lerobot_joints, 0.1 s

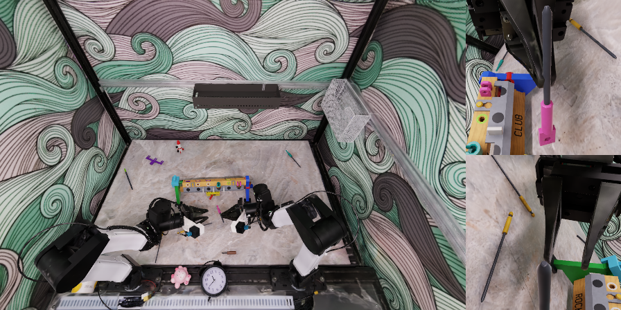R joints 28 97 27 38 -63 -86, 216 -23 108, -7 97 -23, 52 23 82, 4. L joints -32 78 12 45 34 70, 217 52 113, 35 -89 -30, -59 4 -81, 31. Camera -134 -53 896, 65 -1 -76, 0 -100 1
{"right_j1.pos": 27.7, "right_j2.pos": 96.8, "right_j3.pos": 27.5, "right_j4.pos": 37.7, "right_j5.pos": -63.1, "right_j6.pos": -85.6, "right_grip.pos": 5, "left_j1.pos": -32.2, "left_j2.pos": 78.3, "left_j3.pos": 12.2, "left_j4.pos": 44.6, "left_j5.pos": 33.7, "left_j6.pos": 69.9, "left_grip.pos": 33}

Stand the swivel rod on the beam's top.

{"right_j1.pos": 27.5, "right_j2.pos": 96.7, "right_j3.pos": 27.3, "right_j4.pos": 39.2, "right_j5.pos": -64.3, "right_j6.pos": -85.3, "right_grip.pos": 0, "left_j1.pos": -32.2, "left_j2.pos": 78.3, "left_j3.pos": 12.2, "left_j4.pos": 44.6, "left_j5.pos": 33.7, "left_j6.pos": 69.9, "left_grip.pos": 33}
